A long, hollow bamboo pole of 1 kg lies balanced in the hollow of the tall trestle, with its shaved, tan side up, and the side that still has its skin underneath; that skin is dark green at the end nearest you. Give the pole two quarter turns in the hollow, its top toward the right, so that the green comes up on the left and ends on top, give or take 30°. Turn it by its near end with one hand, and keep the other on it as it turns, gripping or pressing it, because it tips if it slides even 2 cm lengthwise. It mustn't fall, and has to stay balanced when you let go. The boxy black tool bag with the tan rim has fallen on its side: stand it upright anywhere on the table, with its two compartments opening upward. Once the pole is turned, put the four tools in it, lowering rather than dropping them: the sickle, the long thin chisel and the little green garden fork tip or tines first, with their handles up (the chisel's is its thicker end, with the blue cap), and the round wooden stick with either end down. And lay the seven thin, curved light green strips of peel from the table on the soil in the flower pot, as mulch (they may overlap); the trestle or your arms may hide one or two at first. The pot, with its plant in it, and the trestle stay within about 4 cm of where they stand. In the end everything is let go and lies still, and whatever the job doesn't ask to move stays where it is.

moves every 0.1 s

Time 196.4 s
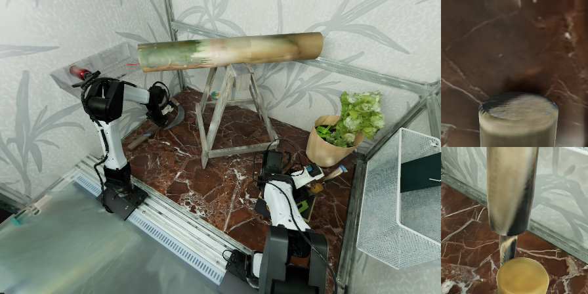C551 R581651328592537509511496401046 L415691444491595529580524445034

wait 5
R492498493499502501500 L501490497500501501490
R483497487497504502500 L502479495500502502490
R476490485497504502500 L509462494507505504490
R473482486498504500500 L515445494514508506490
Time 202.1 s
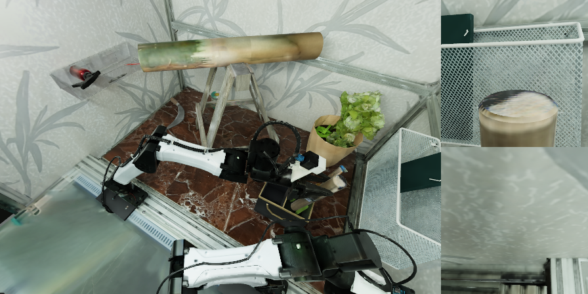C551 R586637256577558471456514411046 L573610308596498471471509405034

L496465502499500487490
L496469503498500489490
L497474503499499492490
L497480502499499494490
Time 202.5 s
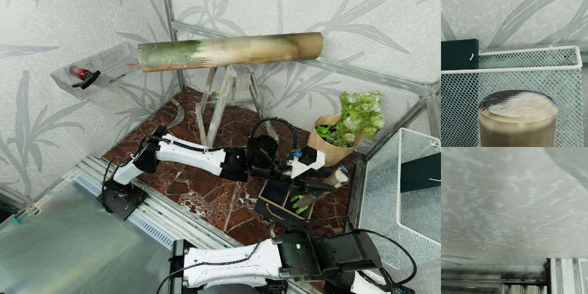C551 R586637256576558471456514411046 L572604309595489471472511405034

L498487501499500497490
L499496500
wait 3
L500510501499499502490
L501519502497499502490
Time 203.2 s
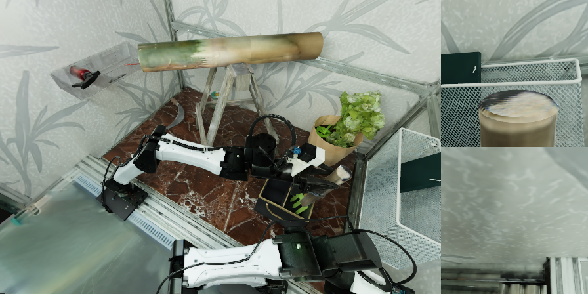C551 R586637256576558471456514411046 L572601309595486471472511405034

L502532502497498503490
L503543502497498504490
L503547501498498503490
L502546499
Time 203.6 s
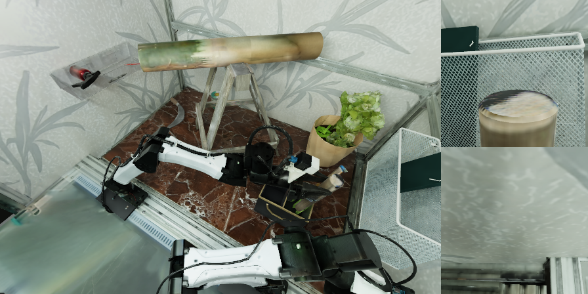C551 R586637256576558471456514411046 L572612309595488472473509404034

L502547497
L503552495
L504553495499500502490
L504552496499500503490
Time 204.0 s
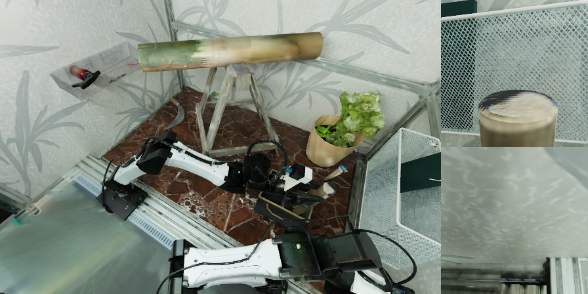C551 R586637256576558471456514411046 L573623309595488473474509404034

L502545496499500503490
L501539495
L500535495499500503490
L500534496500499504490
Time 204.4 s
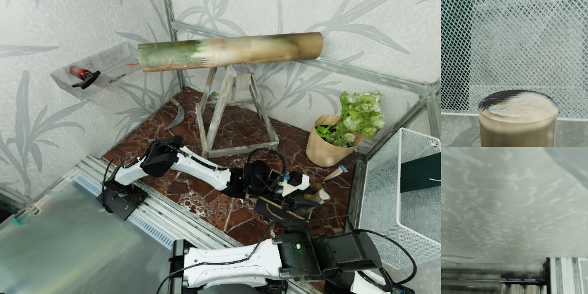C551 R586637256576558471456514411046 L574631309595488473473509404034

L500530496500499504490
L499526496500500504490
L499523496499500504490
L499522496499500504490
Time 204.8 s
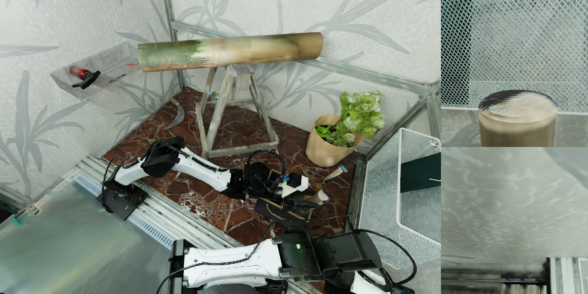C551 R586637256576558471456514411046 L574632309596489473474509404034

L499522496500500504490
L499522496500500504490
L500520496500500504490
L500515497
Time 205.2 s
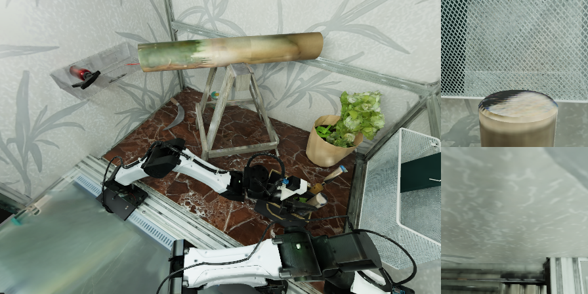C551 R586637256576558471456514411046 L574636309596491473473508404034

L500507499
hold
hold
hold
L500499500500500500521
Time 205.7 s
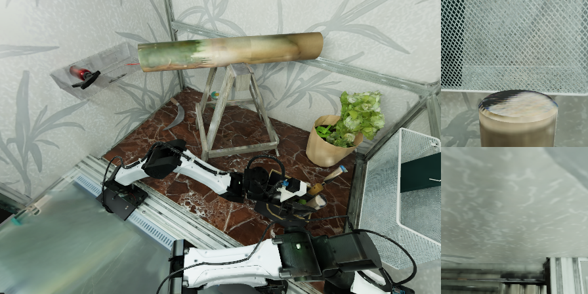C551 R586637256576558471456514411046 L574638308596492473474508404034

L500499500500500500521
L500499500500500500519
L501503500
L501505500
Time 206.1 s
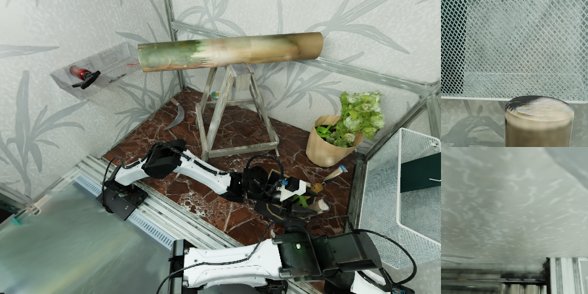C551 R586637256576558471456514411046 L573636308596489473474508404053

L501506500
L501505500
L501505500
L501503500
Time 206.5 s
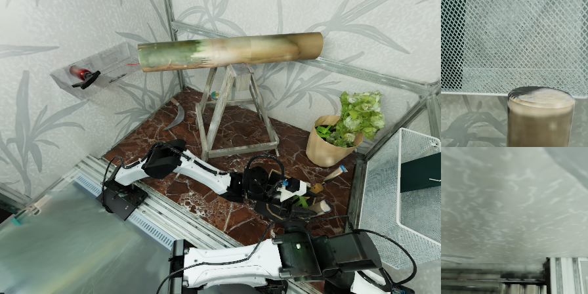C551 R586637256576558471456514411046 L574638308596491473474508404053

hold
hold
L500498500
L500497500
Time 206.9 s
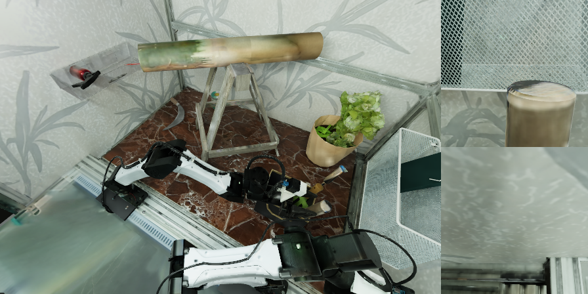C551 R586637256576558471456514411046 L574639308596493473473508404053

L500497500
L500497500
L500497500
L500497500
L500497500
L492494503500500498500
L484490505499500497500
L475490508
L470484509499500497500
L463476515498498497500
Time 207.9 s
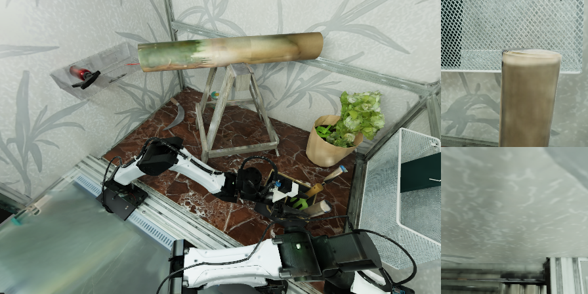C551 R586637256576558471456514411046 L567642309596496473473507404053

L457474520496496497500
L448480534494491502500
L442486547492486507500
L435494557490482511500
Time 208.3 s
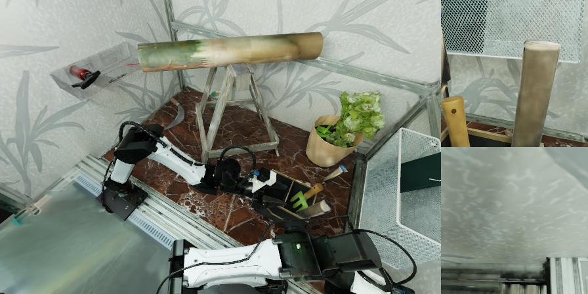C551 R586637256576558471456514411046 L550638318598501481481501402053

L432499561489479512500
L429507560490478513500
L427515558490478514500
L425521557490478514500
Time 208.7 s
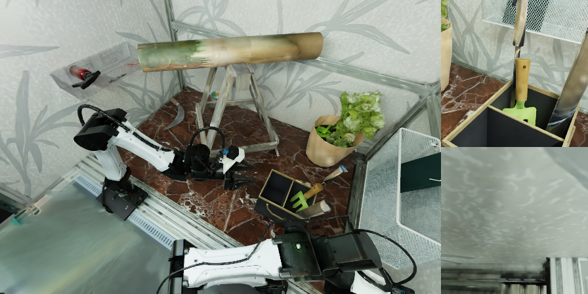C551 R586637256576558471456514411046 L526636335599510501502490401053

L424523556490478514500
L424525555490478513500
L424526555491478512500
L427531557491477511500
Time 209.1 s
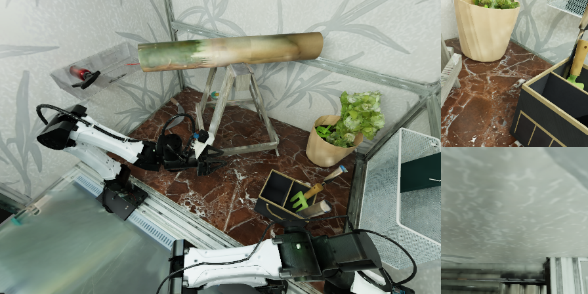C551 R586637256576558471456514411046 L502638352596518522525481405053

L430535559491477511500
L438538563491476512500
L445539565491476512500
L452540567492476513500
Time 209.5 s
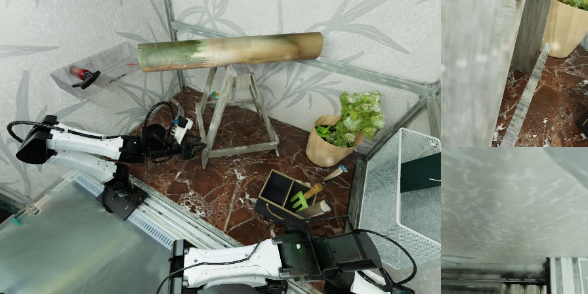C551 R586637256576558471456514411046 L482642375585525547552476418053

L456542567491477513500
L460541567490479513500
L462540566489480512500
L465538567488482510500
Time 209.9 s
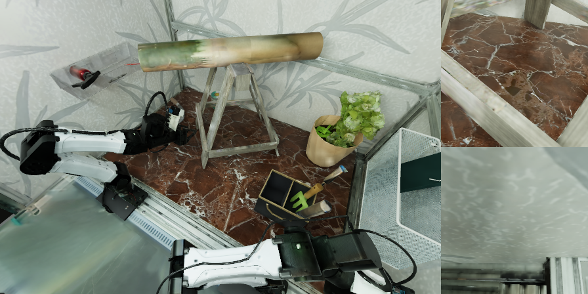C551 R586637256576558471456514411046 L467653400564539566577477440053

L468530568488483507500
L470524571489484504500
L471523571490485502500
L470526571490486501500
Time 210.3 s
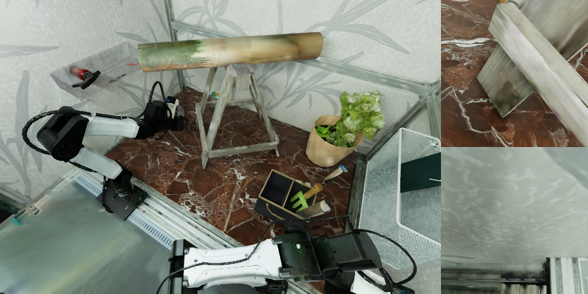C551 R586637256576558471456514411046 L456661422546551573589476461053

L470528572491487501500
L468529572491488501500
L467530572491488502500
L467529567492488503500
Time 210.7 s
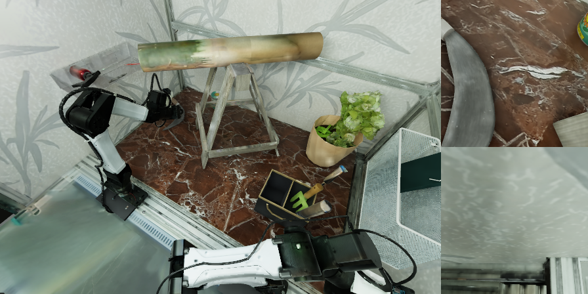C551 R586637256576558471456514411046 L442670451529560575595474484053

L467530561491489505500
L469529551491490508500
L470528546490490509500
L471524541489489511500
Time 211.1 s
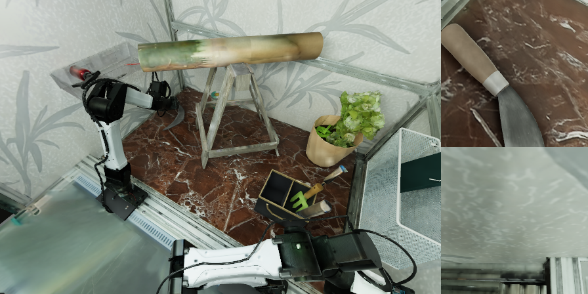C551 R586637256576558471456514411046 L433675471517565574597477497053

L472523538489489513500
L471520535487486515500
L471520532485484516500
L473521526483480515500
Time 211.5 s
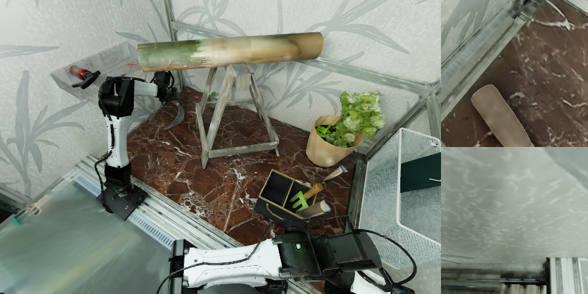C551 R586637256576558471456514411046 L428673488501569573599487511053

L475523520481475513500
L483530503481470509500
L491535489481466506500
L502533468484466507500
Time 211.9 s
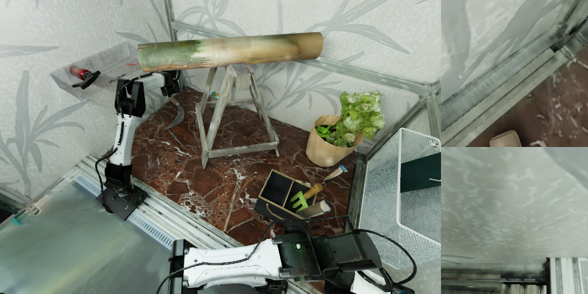C551 R586637256576558471456514411046 L424673497481573565593493535053

L510526457487467510500
L514516459491477510500
L516508469495486509500
L503510479496491507500
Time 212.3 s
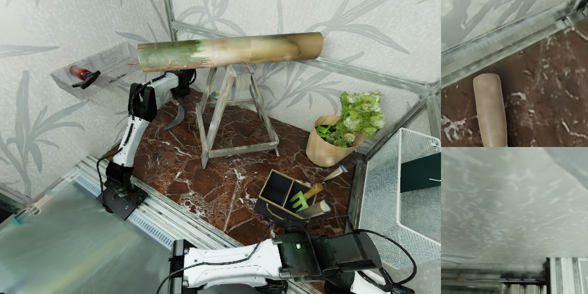C551 R586637256576558471456514411046 L437673489466575557584497554053

L492513487495493506500
L484518491494494506500
L485518493494496506500
L487518493494497506500
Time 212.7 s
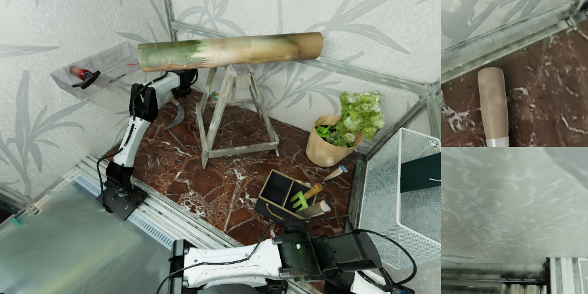C551 R586637256576558471456514411046 L437672488463575556582498557053

L488518494495498506500
L490516495495498505500
L493511496497499503500
L496507497498500502500
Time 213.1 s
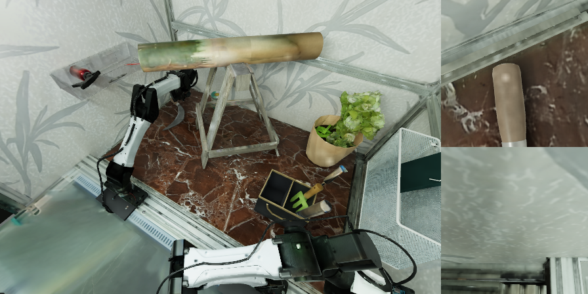C551 R586637256576558471456514411046 L434676486459575552581504558053

L499502498
hold
L501498500
L502496501
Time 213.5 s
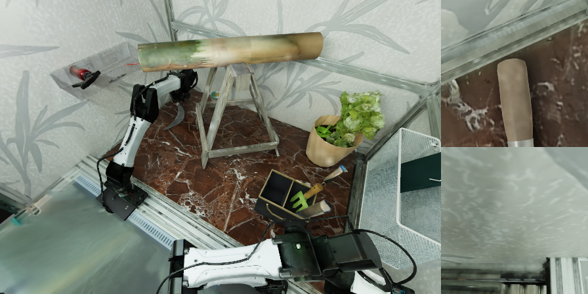C551 R586637256576558471456514411046 L434678486458576551581506558053

L502495501
L502494502
L501495501
L501495501
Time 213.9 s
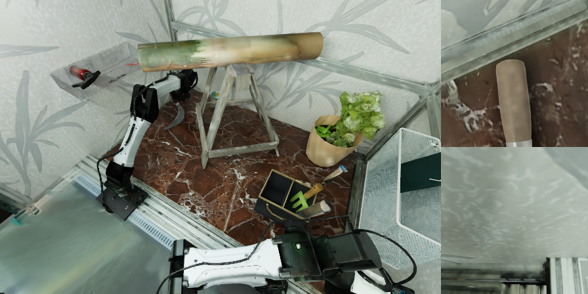C551 R586637256576558471456514411046 L434678486459575551581505558053

L501495500
L501495500
L501495500
L497501505504495499495
L494506510508490499495
L490515516509488499500
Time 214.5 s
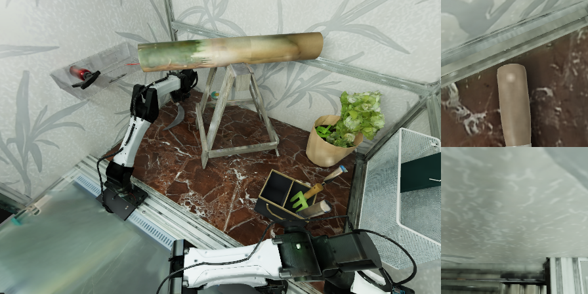C551 R586637256576558471456514411046 L433677487457574553579503561049

L487526521508488499500
L485537521504492500500
L483543518499495501500
L485538514498497501500
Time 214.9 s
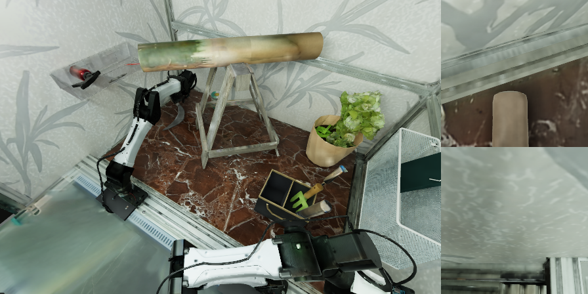C551 R586637256576558471456514411046 L429683493454571553575499567049

L488530514
L491525509
L493523508
L496522505
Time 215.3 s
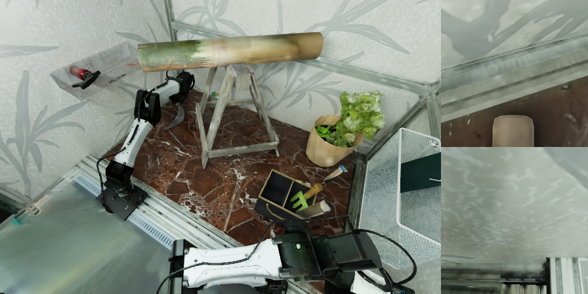C551 R586637256576558471456514411046 L426686495453570553574499568049

L498520503
L499519502
L499519501
L499519501
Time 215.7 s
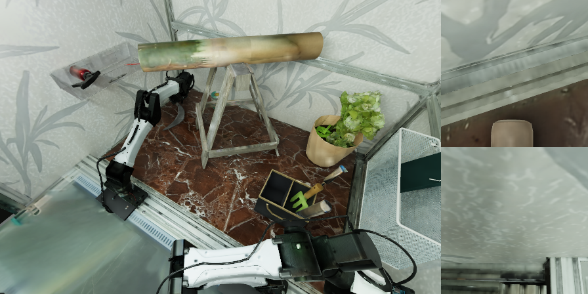C551 R586637256576558471456514411046 L426687496453570553574498567049

L499519501
L499517500
L499512500
L500503500
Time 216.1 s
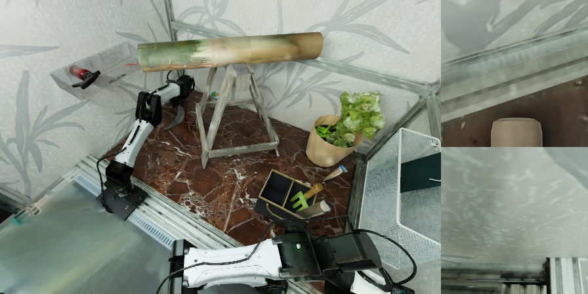C551 R586637256576558471456514411046 L425692496452571552574501568049

L501498501
L502497501
L502497501
L501498500
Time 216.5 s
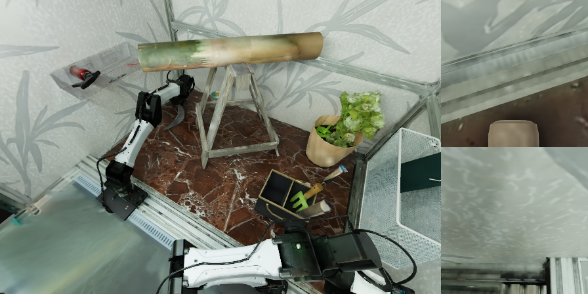C551 R586637256576558471456514411046 L426691496453571552574500567049

hold
hold
L500500499499500500460
L500500499499500500460
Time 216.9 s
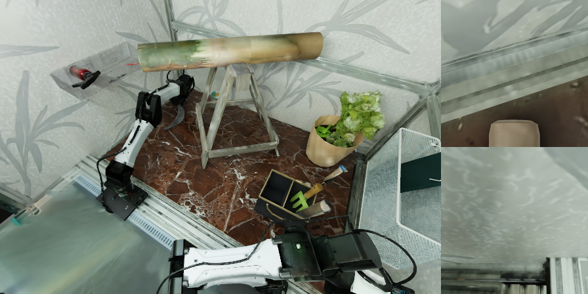C551 R586637256576558471456514411046 L426691496453571552574500567029

L500500499499500501472
L500500499500500501475
L500500499500499501475
L499500499500499501475
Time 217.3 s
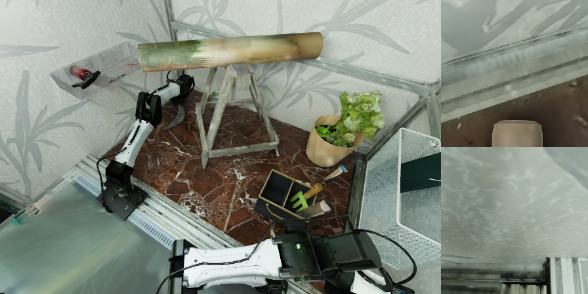C551 R586637256576558471456514411046 L426691496453572552574500567026

hold
hold
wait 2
L501488503500506500490
L503476507501512499490
